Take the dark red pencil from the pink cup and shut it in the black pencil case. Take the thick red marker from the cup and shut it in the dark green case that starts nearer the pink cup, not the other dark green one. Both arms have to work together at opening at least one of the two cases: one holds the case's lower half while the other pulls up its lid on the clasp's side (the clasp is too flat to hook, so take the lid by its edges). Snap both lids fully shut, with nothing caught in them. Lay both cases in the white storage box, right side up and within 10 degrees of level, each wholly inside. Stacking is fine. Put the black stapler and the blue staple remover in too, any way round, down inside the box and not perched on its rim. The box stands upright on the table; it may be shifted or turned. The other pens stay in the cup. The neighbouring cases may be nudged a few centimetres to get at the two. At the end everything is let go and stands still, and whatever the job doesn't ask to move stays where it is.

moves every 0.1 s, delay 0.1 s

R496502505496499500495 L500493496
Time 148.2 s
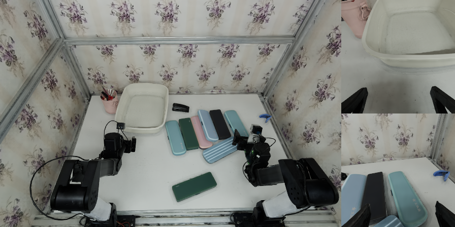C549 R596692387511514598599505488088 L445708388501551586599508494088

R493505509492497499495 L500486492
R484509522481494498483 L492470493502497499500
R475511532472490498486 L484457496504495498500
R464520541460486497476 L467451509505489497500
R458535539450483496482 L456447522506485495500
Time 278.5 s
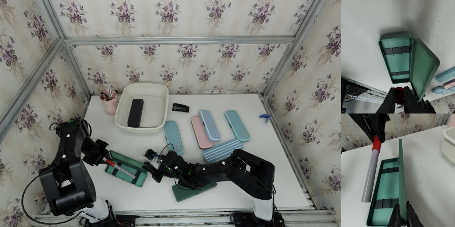C549 R472702348414537535540505592008 L436698349536593498547484587011

L511513506502495502490
L504504503502495501490
L500497501501496500490
L500496497500497500490
L501496494498497499490
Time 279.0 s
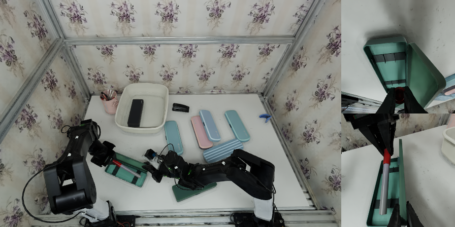C549 R472702348414537535540505592008 L440704352534594502545482587011

L502496493498497499490
L502496493
L502496493
L502497494
L502499496
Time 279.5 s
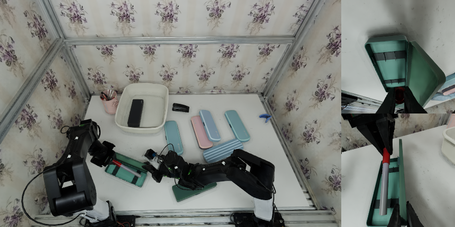C549 R472702348414537535540505592008 L440703351534594502544482588011

L501500498
hold
hold
hold
L500505498505502500490
L500510496509503499490
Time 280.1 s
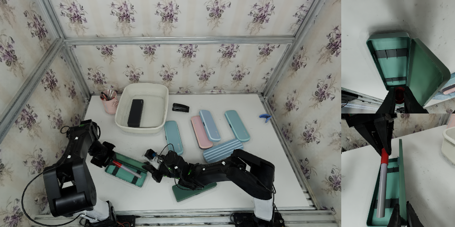C549 R472702348414537535540505592008 L441703350535594501543483589011

L499517498510503499490
L496520505511503500490
L495521511510503500490
L495520512508503501490
L495517512506502501490
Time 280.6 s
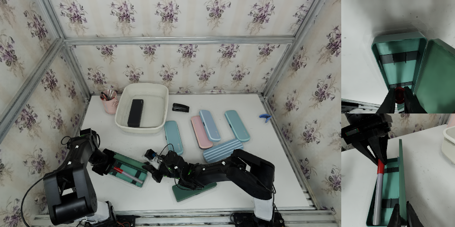C549 R472702348414538535540504592008 L441710346537593506543477587011

L495513511505502501490
L495515510504502502490
L495517509503502502490
L495518509503502503490
L495519509503502503490
